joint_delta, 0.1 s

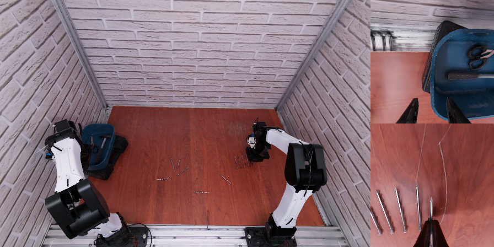R joints -1 111 74 -54 0 -2, 342 -308 25, -3 0 -100, 2 -100 0, 2. L joints 33 85 76 -68 -6 -59, 249 483 166, 13 21 -97, 99 2 13, 36. Camera -106 74 887, 63 -2 -78, 0 -100 3

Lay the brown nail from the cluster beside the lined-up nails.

R492519493537504506498 L500500500500500500501
